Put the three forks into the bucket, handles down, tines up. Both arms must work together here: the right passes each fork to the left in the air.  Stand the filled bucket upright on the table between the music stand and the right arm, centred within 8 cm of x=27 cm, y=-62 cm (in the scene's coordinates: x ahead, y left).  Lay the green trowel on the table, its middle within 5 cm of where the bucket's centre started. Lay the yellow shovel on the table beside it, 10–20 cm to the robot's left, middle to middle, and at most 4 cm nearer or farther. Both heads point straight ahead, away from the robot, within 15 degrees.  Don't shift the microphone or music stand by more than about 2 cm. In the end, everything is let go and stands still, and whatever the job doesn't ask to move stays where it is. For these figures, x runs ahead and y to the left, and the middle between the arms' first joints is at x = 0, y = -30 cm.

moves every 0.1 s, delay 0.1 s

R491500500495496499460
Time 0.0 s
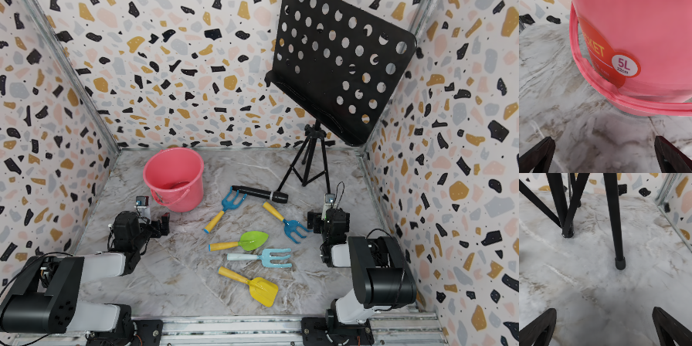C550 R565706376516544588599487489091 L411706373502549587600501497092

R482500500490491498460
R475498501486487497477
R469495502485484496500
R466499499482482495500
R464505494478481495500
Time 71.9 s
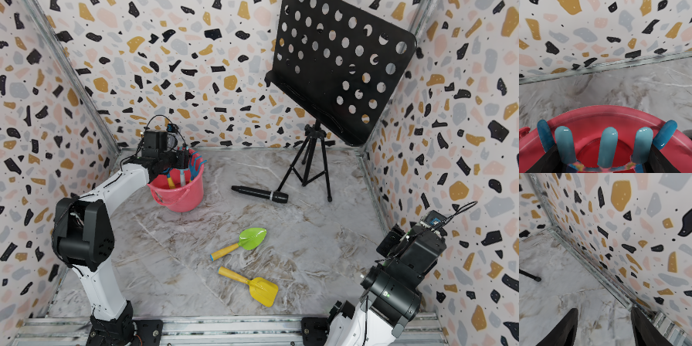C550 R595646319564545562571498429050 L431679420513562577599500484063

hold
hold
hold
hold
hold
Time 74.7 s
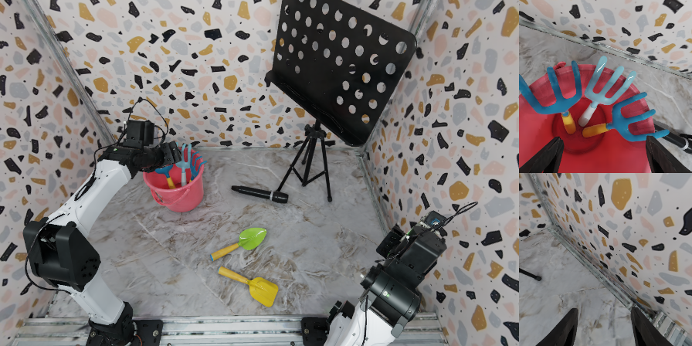C550 R595646319563546562571499429050 L428664401512573567591465521075

L495491469490479482500
L495493469490479482500
L495495468490479483500
L495496468490478483500
L495499467490478484500
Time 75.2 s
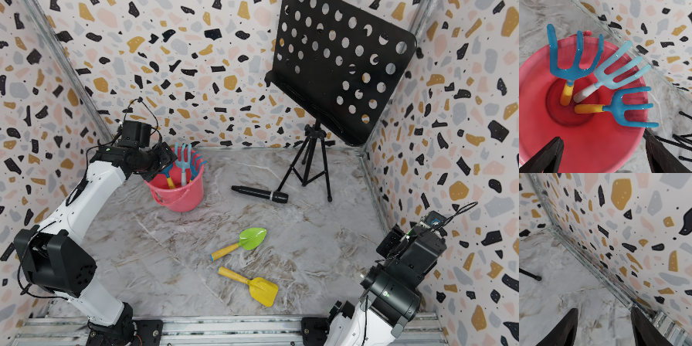C550 R595646319563546562571499429050 L427663393512578561574451547075

L495503467489477484500
L495508466488477485500
L495512466487478486500
L495515466487478486500
L495514468488479488500
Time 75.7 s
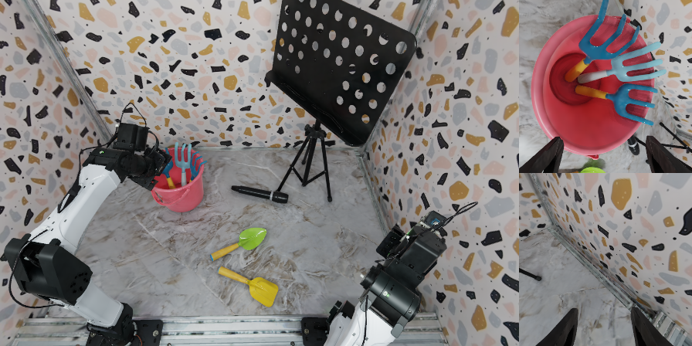C550 R595646319563546562571499429050 L426664386512582556548446570075

L495513469490481489500
L496509475492486493500
L496508477493489494500
L497507480494490495500
L497508479494491496500
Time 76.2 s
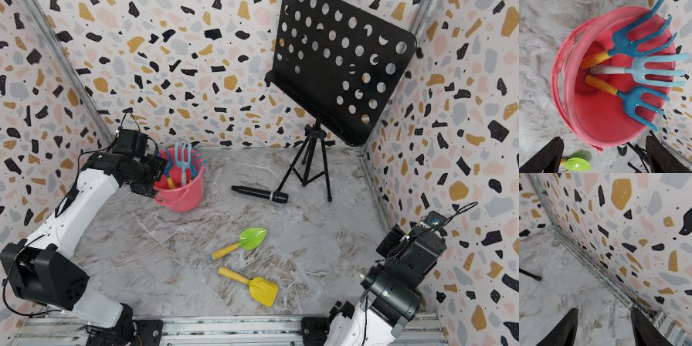C550 R595646319563546562571499429050 L426667381511585551528448580075

L496508479494491496500
L496508479494492496500
L497507481495494498500
L497506482495494498500
L497506482495495498500
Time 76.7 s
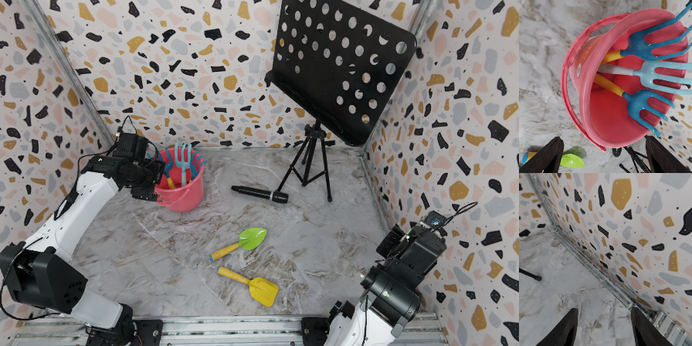C550 R595646319563546562571499429050 L425669378511586549518449584075

L497505483495496499500
L497505483496497500500
L497503485496499500500
L497503485497499501500
L498502486497500501500
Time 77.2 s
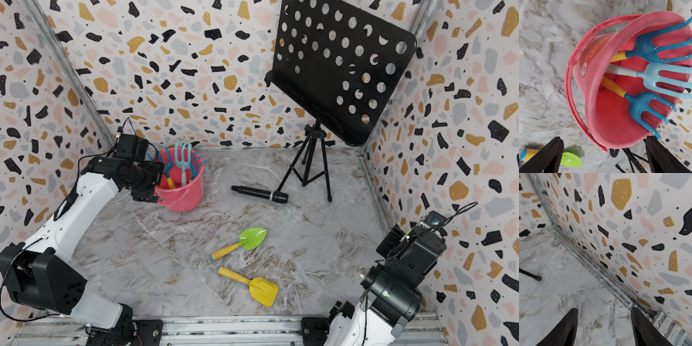C550 R595646319563546562571499429050 L425669378511587549515450585075

L497502486497500501500
L498502489
L498502492
L499503496
L499502498
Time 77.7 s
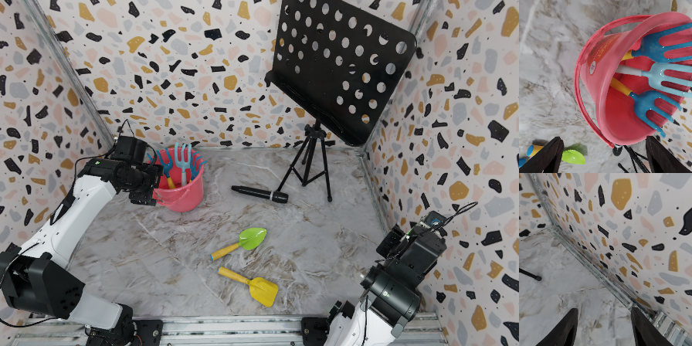C550 R595646319563546562571499429050 L424670374511588546515452587075

L500501500
hold
hold
L500510507500500500475
L500517512500500500475
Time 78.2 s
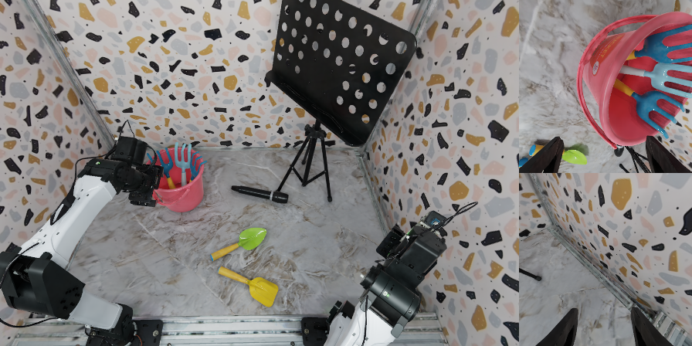C550 R595646319563546562571499429050 L424670374510588546515453587065

L501522516501500500485
L501521519
L500519520
L500516519
L500513517
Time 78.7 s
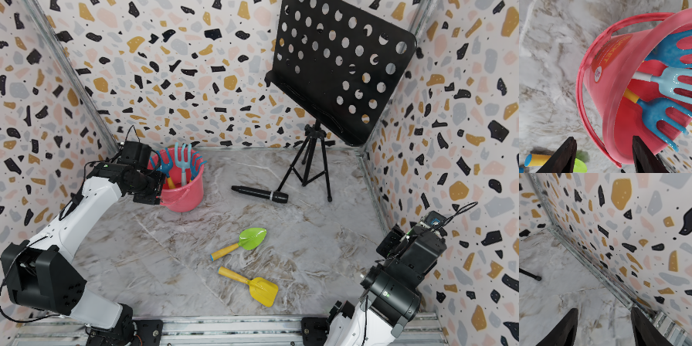C550 R595646319563546562571499429050 L424677377510588546515453587051

L500510513
L500510511
L500511511
L501513511
L501514512
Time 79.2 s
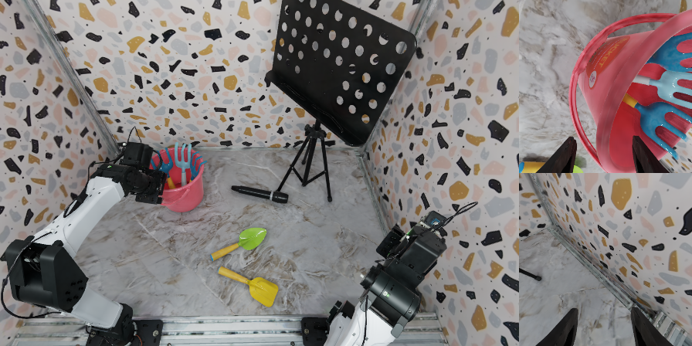C550 R595646319563546562571499429050 L425679379510588547514452587051

L500511510
L500509508
L500506507
L500506507
L500506506
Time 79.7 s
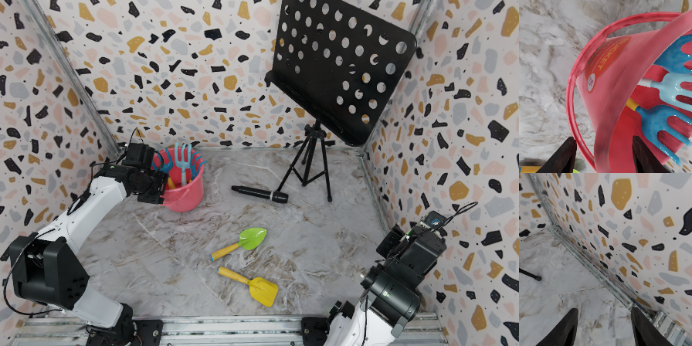C550 R595646319563546562571499429050 L425681380510588547514452587051

L500506506
L500505505
L500503503
L500501502
hold
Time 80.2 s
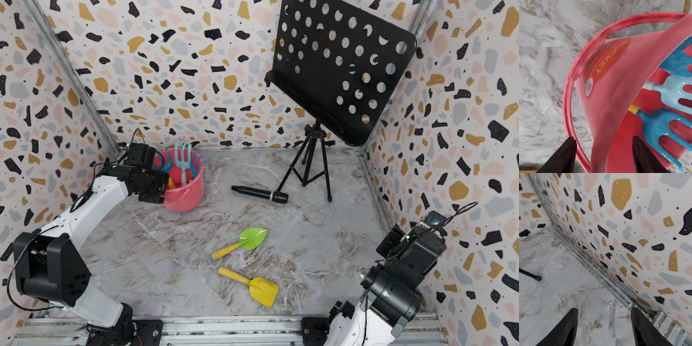C550 R595646319563546562571499429050 L424682381510588547515452587051

hold
hold
hold
L501500499499500499460
L501500499499500499460
L501500499499500500468
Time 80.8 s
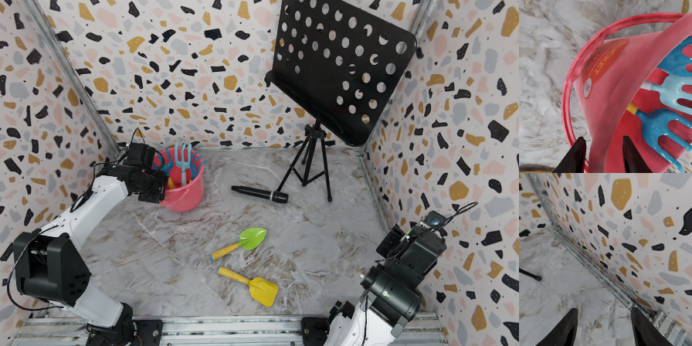C550 R595646319563546562571499429050 L425683381510588546515453587013

L501498501500499500487
L501498502501500500488
L501498503501500500488
L501497504
L501497504
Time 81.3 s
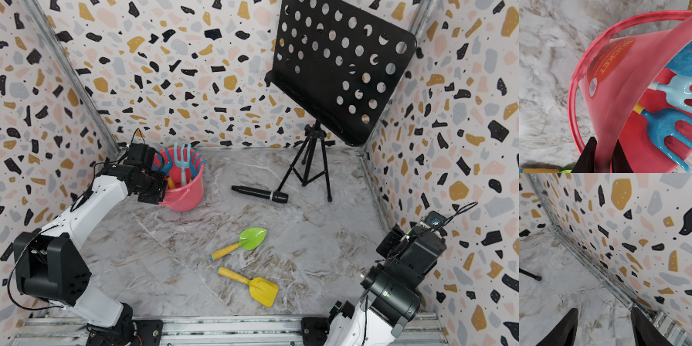C550 R595646319563546562571499429050 L424683380510589545515454588012

L501497504
L501497504
L501497504
L503486502
L505475499502501500490
L509467494502502500490
L512460490504503499490
L519457487506505499490
L522454486508507498490
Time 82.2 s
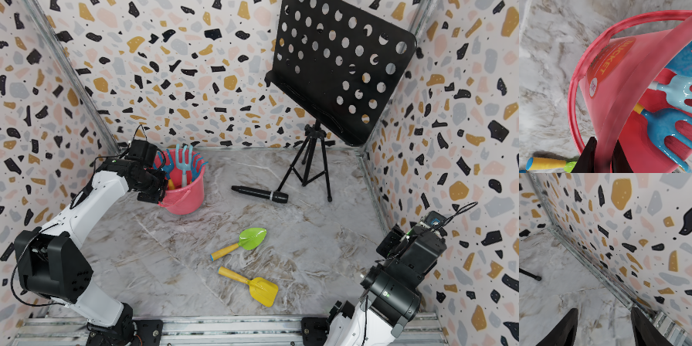C550 R595646319563546562571499429050 L427680377510592538519461590012

L527455482509508498490
L529454479511509497490
L533456476512511496490
L534460476512511496490
L535466476511512496490
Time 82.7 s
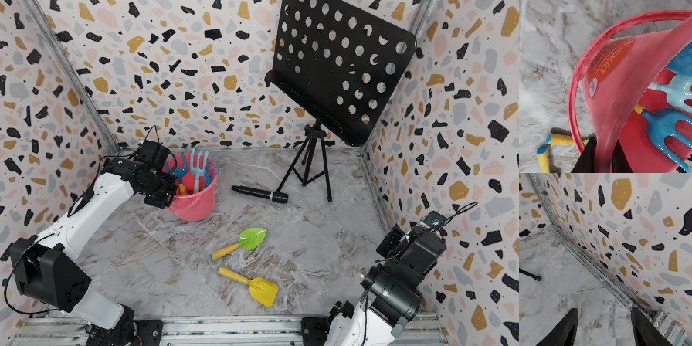C550 R595646319563546562571499429050 L439674368516592536532461586012

L536473476509512496490
L536478477508512496490
L537479478507512496490
L538479481507512495490
L539477483508512494490
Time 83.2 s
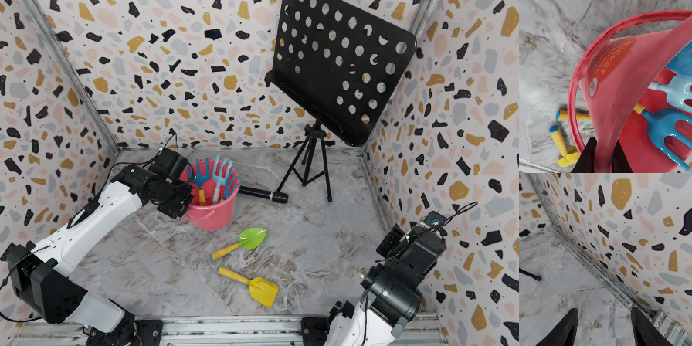C550 R595646319563546562571499429050 L454673357522592532548461578012

L541476487508511494490
L544476490508511493490
L546476494508511493490
L548476496508510493490
L549476498508510493490
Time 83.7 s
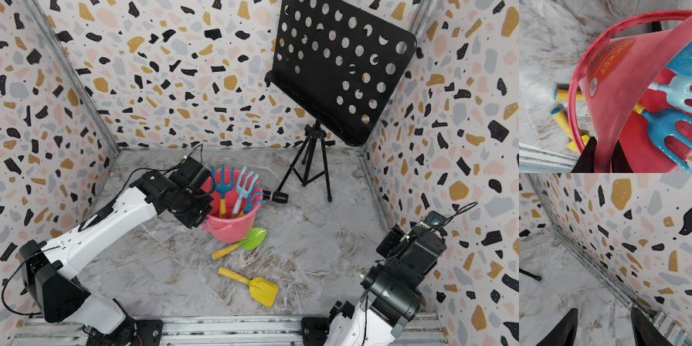C550 R595646319563546562571499429050 L469673350527592527562462569012

L550475498508509492490
L549475499507508492490
L549475499507508492490
L549474499507508492490
L549475497506508492490
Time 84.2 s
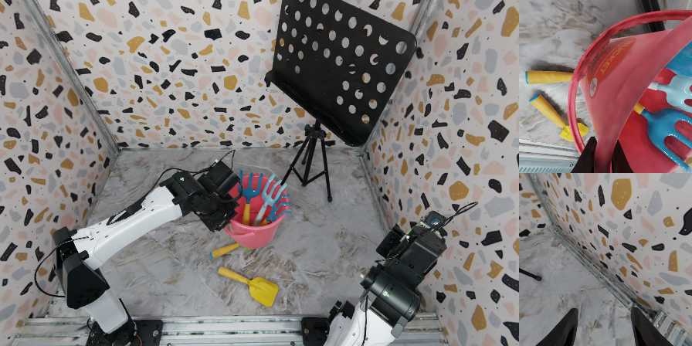C550 R595646319563546562571499429050 L488673347532592523571461559012

L548475496506507492490
L547475496506507492490
L547475496505506492490
L548475496505506492490
L548476495505506492490
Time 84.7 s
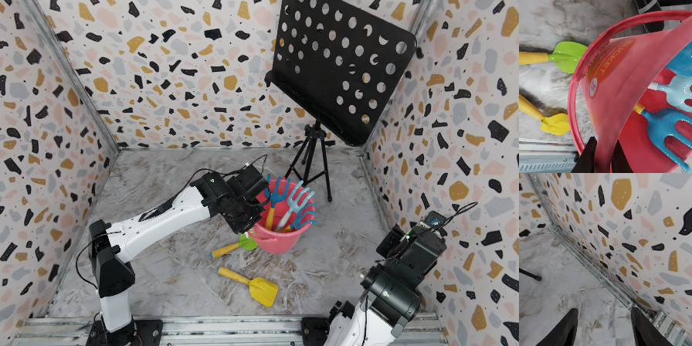C550 R595646319563546562571499429050 L505673344535592520577460550012

L547478493504506492490
L545481492504506493490
L544482491504506493490
L542486491503505493490
L539488490503505493490
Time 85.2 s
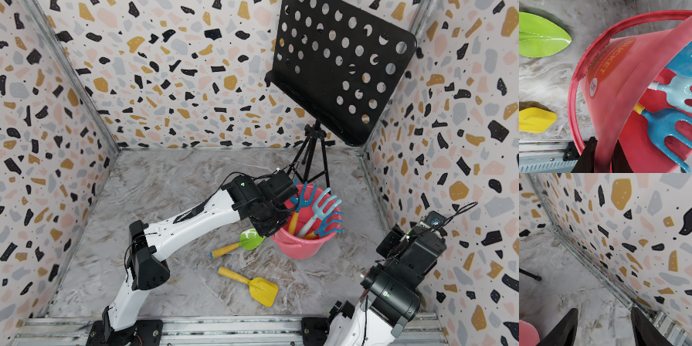C550 R595646319563546562571499429050 L523676341537591517581459542012

L534490491503504493490
L529491492503503493490
L520486495503502493490
L516485497503501492490
L514487499503501492490
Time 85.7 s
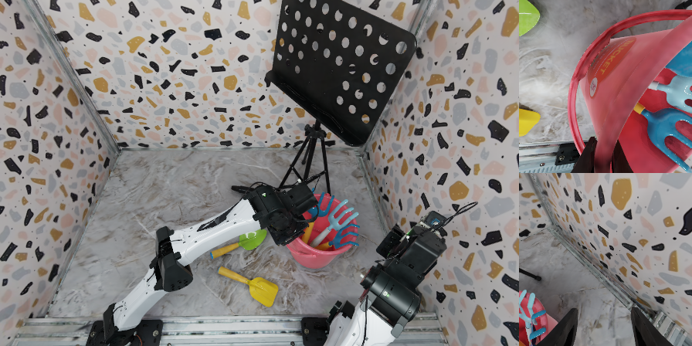C550 R595646319563546562571499429050 L532681337537592515583460538012

L514488499503501492490
L513491498503501493490
L510492498502501494490
L507494498502500494490
L504495497502500495490
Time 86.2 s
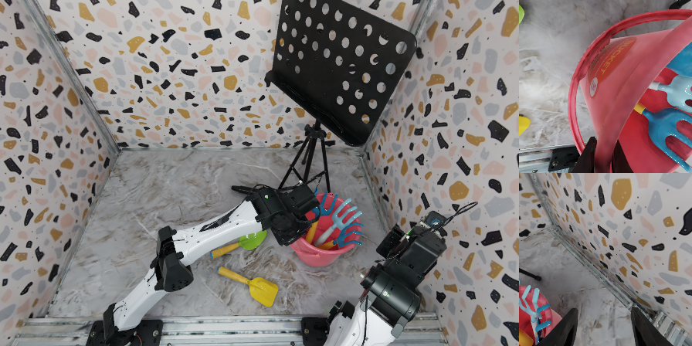C550 R595646319563546562571499429050 L535682338541590516582456537012

L503497497502500496490
L504498497501500497490
L504501498
L504500498
L504500498
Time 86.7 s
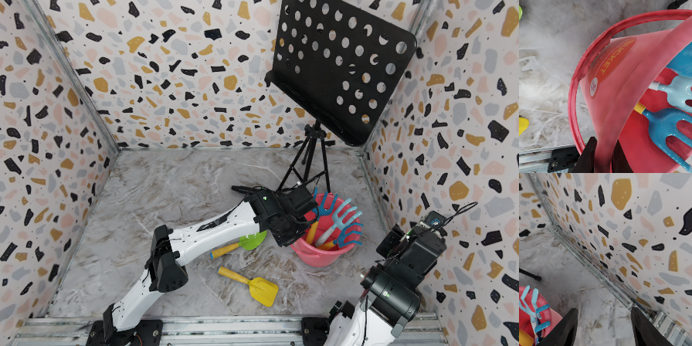C550 R595646319563546562571499429050 L534682338542589517581455537012

L505500498
L505500498
L505500498
L505500498
L505500497
L505500497
L505500498501500498540
L505500498501500498540
L503501497500500499539
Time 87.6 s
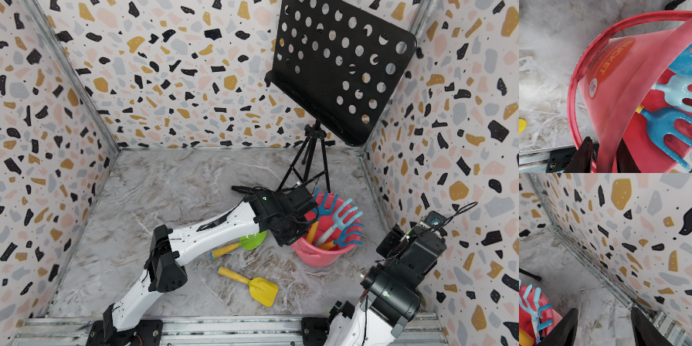C550 R595646319563546562571499429050 L536682339544588518580453537049

L499500496500500500511
L497499497500500501506
L496498498
L496494499
L496494499
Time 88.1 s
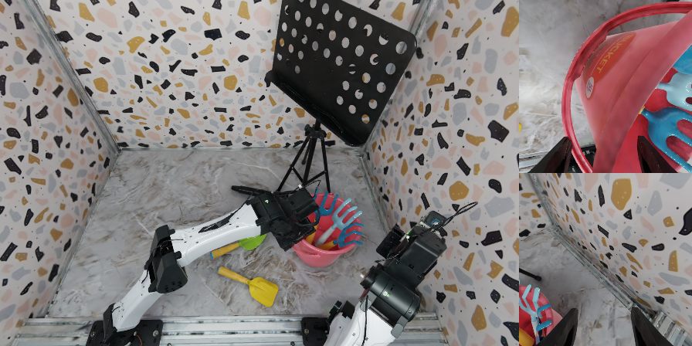C550 R595646319563546562571499429050 L536684338544588517581453536060

L497494499
L497494499
L492483497
L488473496
L484464493501501499500
L484460492502503499500
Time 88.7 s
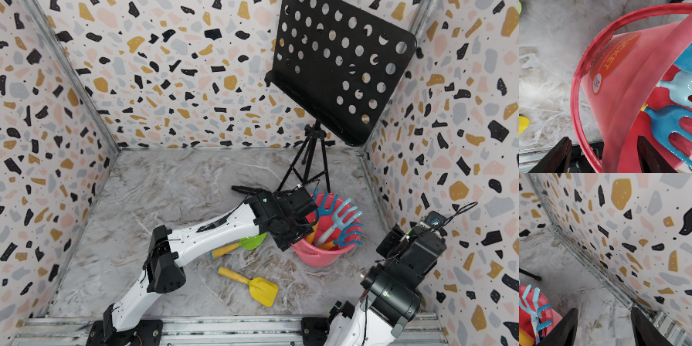C550 R595646319563546562571499429050 L533680336543589517581454536060

L483466490504506502500
L483475489505510504500
L483487488507515508500
L483494488508519510500
L483498490510522511500
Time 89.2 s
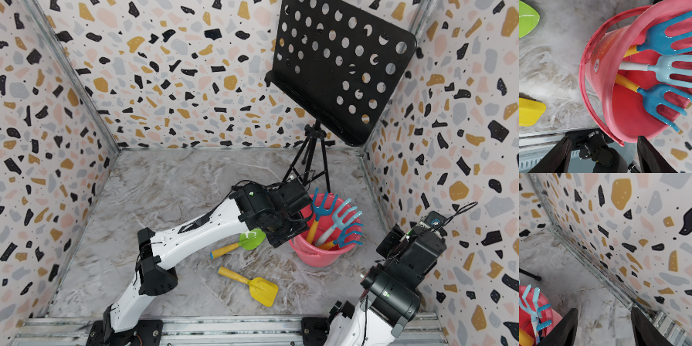C550 R595646319563546562571499429050 L528670332541590516586456525060

L482501492511524511500
L479505494512526511500
L477510496512527511500
L476514499511527511500
L479515502511528509500
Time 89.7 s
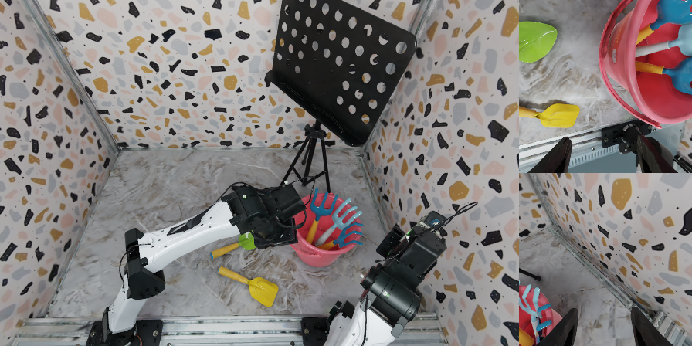C550 R595646319563546562571499429050 L518672328533593515594468494060

L478517506511528508500
L475520511511528508500
L474521514510527507500
L474522515510527506500
L475524515509527505500
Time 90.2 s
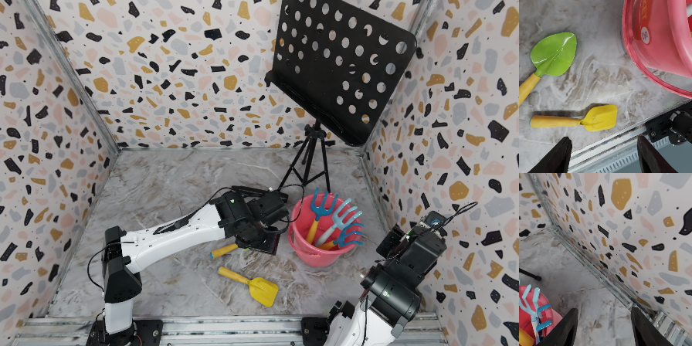C550 R595646319563546562571499429050 L505680329525596514591482462060

L475525515508527505500
L476525516507526504500
L477526516506526503500
L477527516505525503500
L478527516505525502500
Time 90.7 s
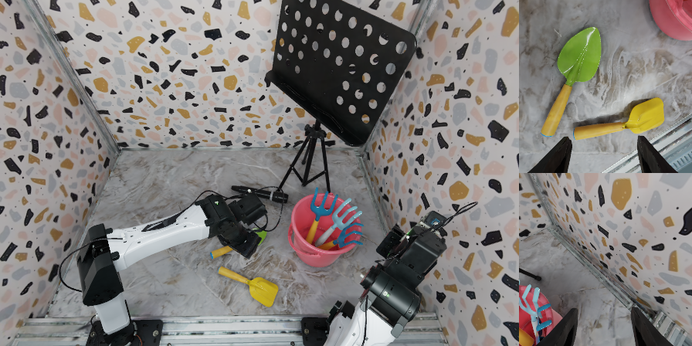C550 R595646319563546562571499429050 L490691334519597514578494438060

L480526516504523502500
L482524515503522501500
L490516511503517499500
L492514509502515499500
L494512507502513498500
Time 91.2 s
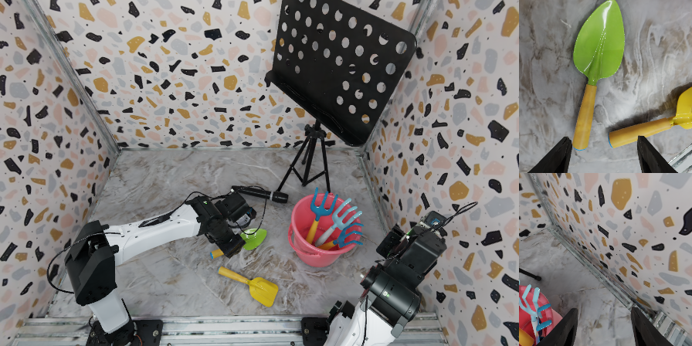C550 R595646319563546562571499429050 L481700338516598513564500423060

L494511507501511498500
L494512507500509499500
L496510506500508498500
L497509505500508498500
L498508503499506498500
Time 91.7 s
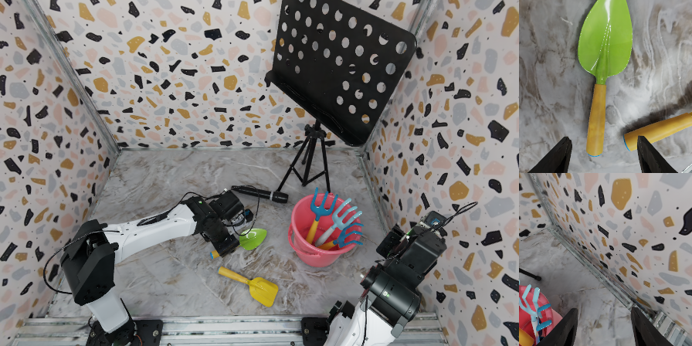C550 R595646319563546562571499429050 L477703341516598513556501417060

L499507503500505498500
L499507503500505498500
L499507502499504498500
L499506502499504498500
L499506502499504498500
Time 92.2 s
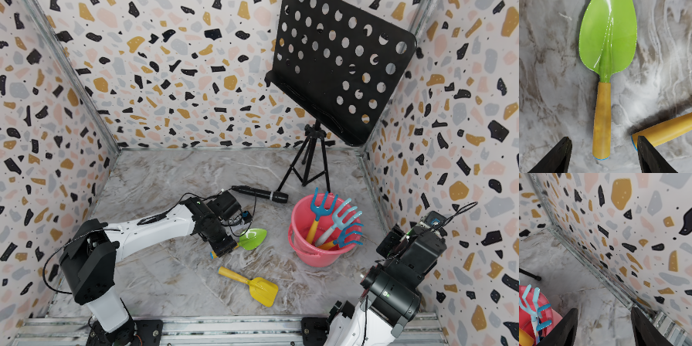C550 R595646319563546562571499429050 L475705342516598513553502415060

L499506501499503498500
L500505500498503498500
L502504500498502498500
L502503500498502498500
L502503500498501498500
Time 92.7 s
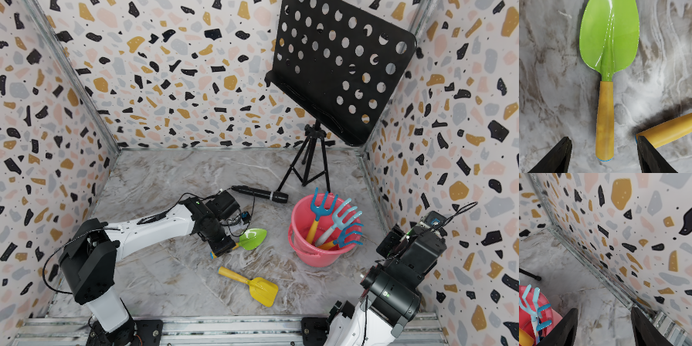C550 R595646319563546562571499429050 L475706342516598513551503414060

L502503500499501498500
L502503500
L502503500
L501503500
L500502500
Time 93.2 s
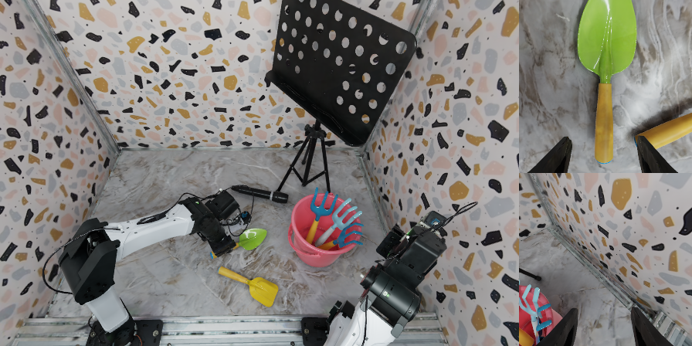C550 R595646319563546562571499429050 L475706342518598512551501414060

L499502500
L499502500
L499502500
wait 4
L505511503499502500490
L509520506499503500490
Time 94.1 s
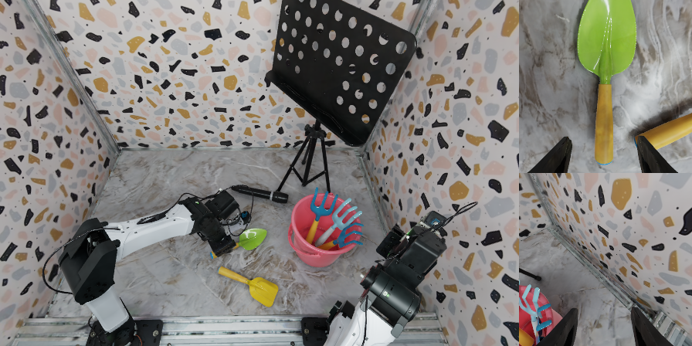C550 R595646319563546562571499429050 L475706343519598512550501414056

L509520505499503500494
L509521505
L509517505
L510516505
L508517503
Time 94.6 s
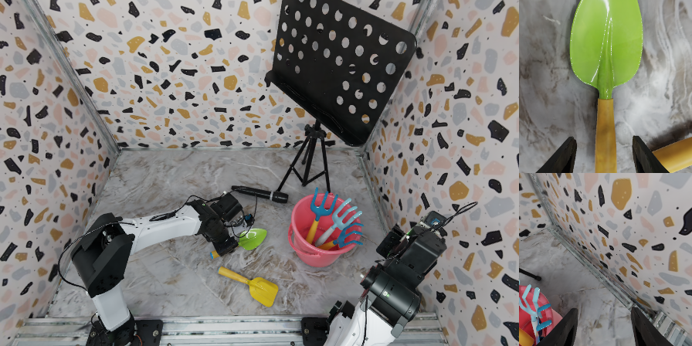C550 R595646319563546562571499429050 L478714345518598511549501413051

L507515502
L506511501
L506510501
L506510500
L505510499
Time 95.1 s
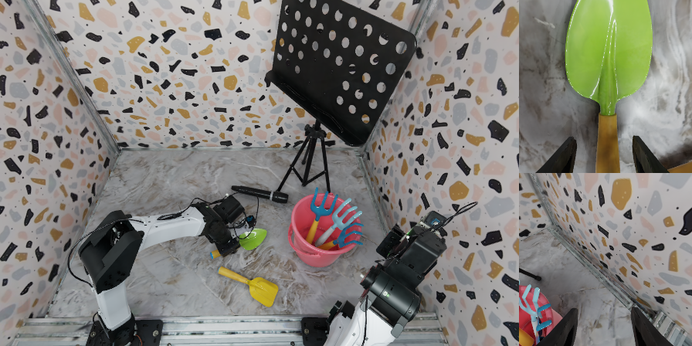C550 R595646319563546562571499429050 L479718346519598511549501413051

L504510498
L504510498
L504508498
L504506498
L504504497
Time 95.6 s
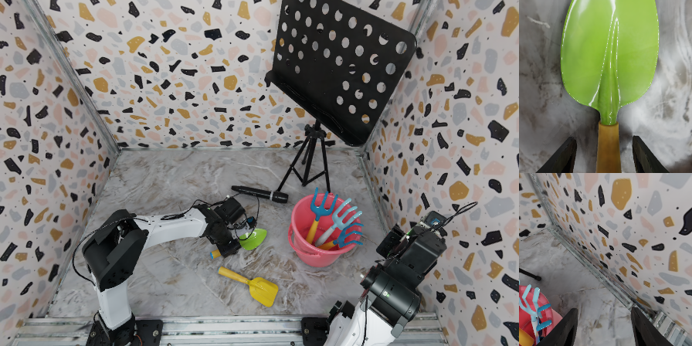C550 R595646319563546562571499429050 L480720346519598511549501413051

L503504497
L503504497
L503504497
L502503497
L501502498
hold
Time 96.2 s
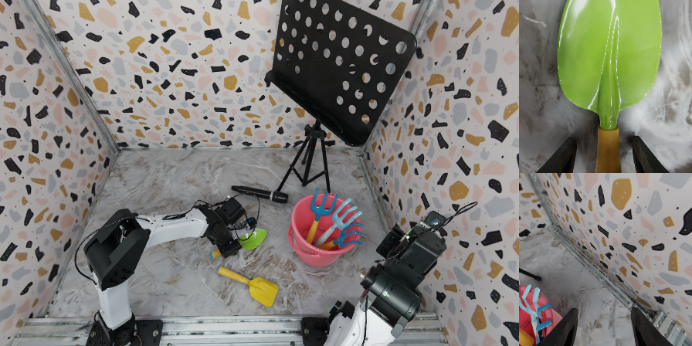C550 R595646319563546562571499429050 L480721346519598511549500413051

hold
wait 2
L500500500500501500460
L500500500500501500460
L500500500500500500468
L500500500500500501481
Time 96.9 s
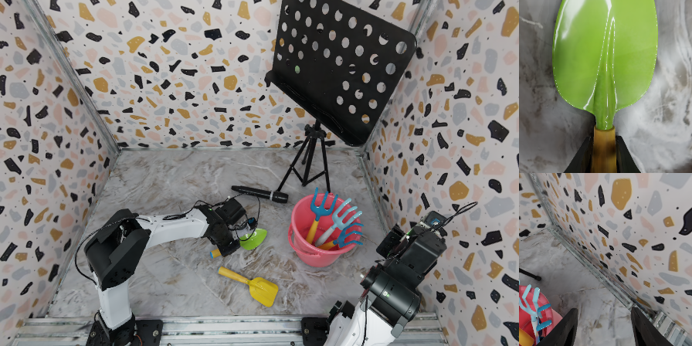C550 R595646319563546562571499429050 L480721346519598511548500413020

L500500500500500501481
L500500500500500501481
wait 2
L499489501
L498478502
L495472506501497500490
L492467511502494499490
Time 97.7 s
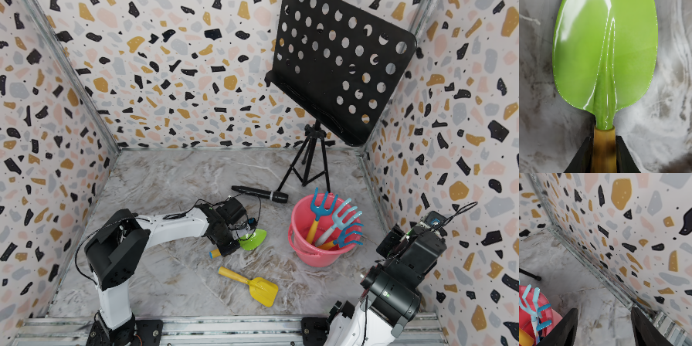C550 R595646319563546562571499429050 L480719345517598509548499412020

L486468516502490499490
L480467523503486498490
L474471531504482497490
L470476534505480497490
L468480536505478498490
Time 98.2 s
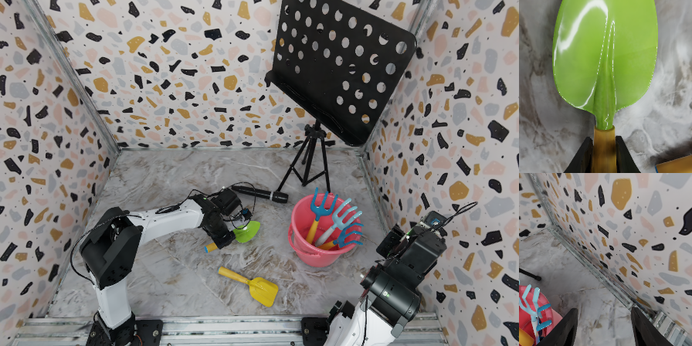C550 R595646319563546562571499429050 L473715351515599509560498420020

L468481537505477498490
L469482537505477498490
L469482538505477498490
L468485538505477498490
L467488537505477499490
